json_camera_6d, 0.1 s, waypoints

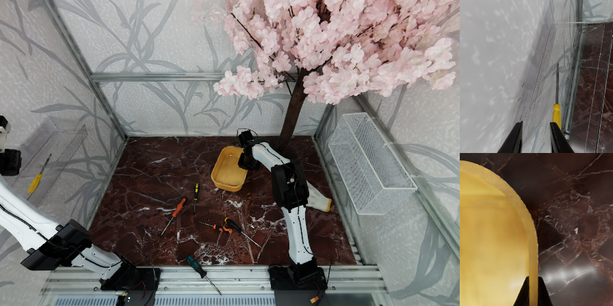R 91 77 1032, -3 42 91, 95 30 -11, 4. L -621 21 569, -46 -1 89, 89 7 46, 29. Camera 888, 0 -64 -77
{"right": {"position": [0.091, 0.077, 1.032], "rotation": [0.317, -0.857, 0.407, 0.948, 0.299, -0.110], "gripper": 0.004}, "left": {"position": [-0.621, 0.021, 0.569], "rotation": [0.065, -0.998, 0.023, 0.885, 0.068, 0.460], "gripper": 0.029}}

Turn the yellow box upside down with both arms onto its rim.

{"right": {"position": [0.077, 0.052, 0.992], "rotation": [0.312, -0.858, 0.407, 0.950, 0.293, -0.110], "gripper": 0.000}, "left": {"position": [-0.595, 0.017, 0.580], "rotation": [0.067, -0.997, -0.031, 0.922, 0.050, 0.384], "gripper": 0.033}}
